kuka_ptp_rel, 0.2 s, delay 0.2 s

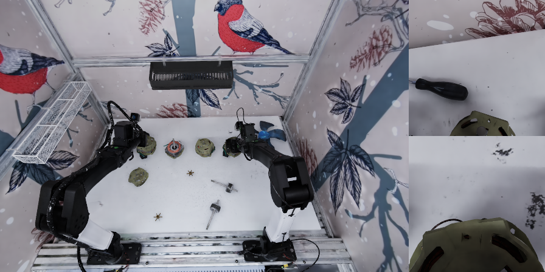R joints 9 104 66 -11 -4 3, 467 -219 98, 64 17 -75, 15 -98 -10, 93. L joints -8 90 62 -2 -5 3, 470 247 200, 86 -2 -52, -9 -99 -11, 31. Camera -121 -56 880, 64 0 -77, -2 -100 -1

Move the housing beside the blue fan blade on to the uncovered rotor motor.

R: PTP_REL {A1 -0.03, A2 0.07, A3 0.24, A4 -0.14, A5 -0.02, A6 -0.02}
R: GRIP(92.8)
L: GRIP(32.0)
